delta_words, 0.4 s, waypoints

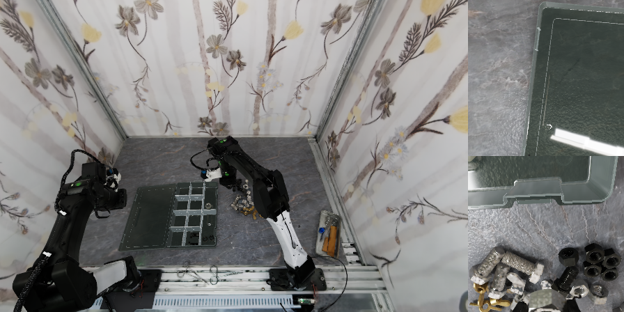R -23 787 489, 6 100 -2, 5 2 100, 25. L -441 725 366, -5 95 32, 99 0 17, 20. Camera 887, 0 77 64, 100 0 0

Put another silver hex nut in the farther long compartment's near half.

R left 78 down 1 near 56 tipaway 1 ccw 3 tipright 2 close 25 L right 0 close 1
